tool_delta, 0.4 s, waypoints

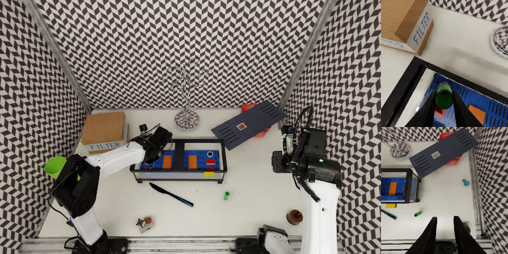R 305 619 356, 0 81 58, 100 0 0, 31. L -194 780 504, -29 76 58, 91 3 41, 27. Camera 889, 0 78 63, 100 1 0

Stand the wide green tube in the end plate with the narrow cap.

R500500500500500500501 L495498512498495499493
